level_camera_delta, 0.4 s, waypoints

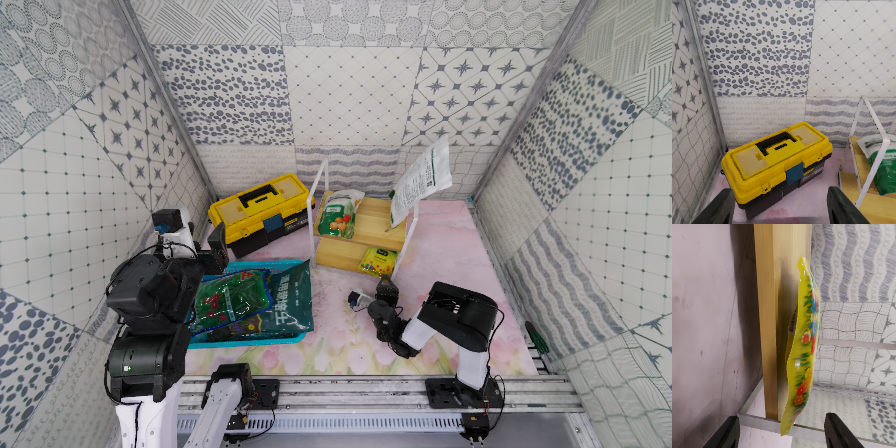R 174 830 423, 11 24 96, 5 -97 24, 51. L -252 428 336, 0 8 100, 100 -1 0, 60. Camera 878, 1 77 63, 100 -2 0

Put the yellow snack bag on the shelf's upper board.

R495500518500496498499 L500500500500500500501
